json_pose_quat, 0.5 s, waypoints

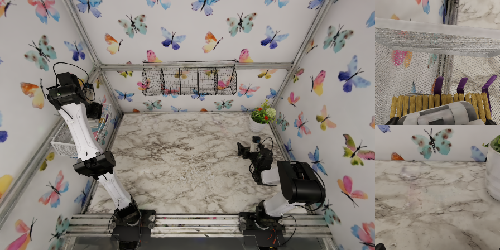R 372 -291 108, 96 13 -24, 13 -99 -3, 93. L 350 496 369, 47 31 -83, 14 -95 -28, 70. Camera -148 28 881, 65 3 -76, 3 -100 -2
{"right": {"position": [0.372, -0.291, 0.108], "rotation": [0.054, -0.785, -0.041, -0.616], "gripper": 0.093}, "left": {"position": [0.350, 0.496, 0.369], "rotation": [0.152, -0.956, -0.031, -0.249], "gripper": 0.070}}

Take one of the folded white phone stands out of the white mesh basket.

{"left": {"position": [0.346, 0.486, 0.402], "rotation": [0.160, -0.939, -0.029, -0.302], "gripper": 0.029}}
